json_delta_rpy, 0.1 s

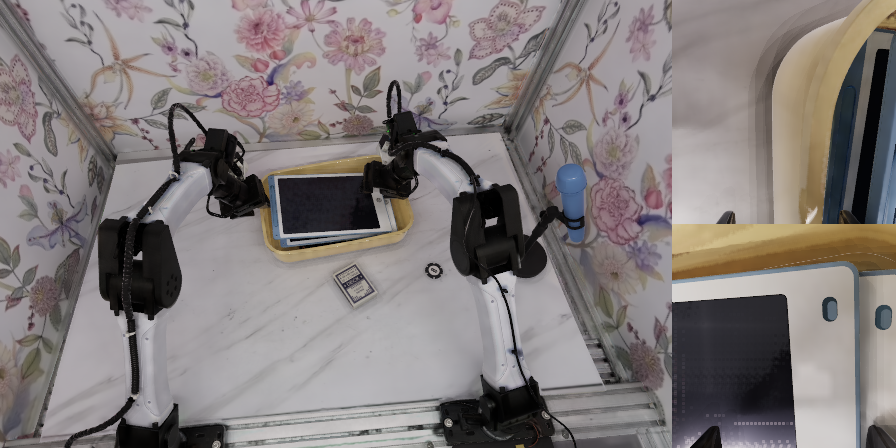R 522 -143 57, 26 38 -89, -2 -92 -40, 63. L 495 139 66, 22 -37 -90, 10 -91 40, 46. Camera -84 -14 847, 55 -3 -84, -8 -100 -2

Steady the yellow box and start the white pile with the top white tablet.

{"right": {"position": {"x": 0.0, "y": -0.7, "z": 0.0}, "grip": 0.68}, "left": {"position": {"x": 0.3, "y": 1.4, "z": 1.4}}}
